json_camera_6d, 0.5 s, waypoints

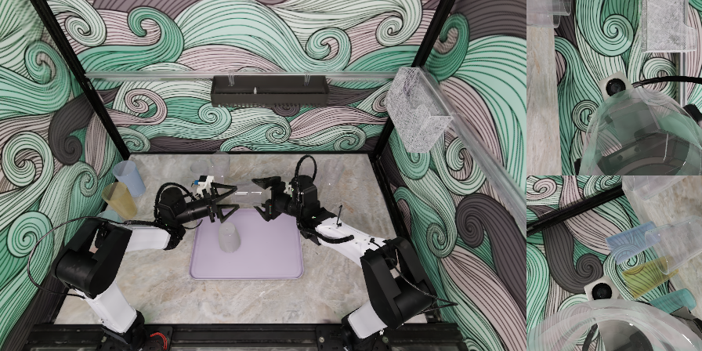R -23 54 830, -80 -24 55, 1 91 41, 82. L -91 72 832, 94 -27 23, 1 -62 -78, 96. Camera 877, -1 -65 -76
{"right": {"position": [-0.023, 0.054, 0.830], "rotation": [0.596, -0.334, 0.730, 0.006, 0.911, 0.412], "gripper": 0.082}, "left": {"position": [-0.091, 0.072, 0.832], "rotation": [-0.354, -0.733, 0.582, 0.010, -0.625, -0.781], "gripper": 0.096}}

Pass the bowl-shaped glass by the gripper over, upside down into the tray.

{"right": {"position": [-0.024, 0.054, 0.827], "rotation": [0.585, -0.341, 0.736, 0.003, 0.908, 0.419], "gripper": 0.067}, "left": {"position": [-0.077, 0.059, 0.821], "rotation": [-0.361, -0.760, 0.540, -0.010, -0.576, -0.817], "gripper": 0.097}}
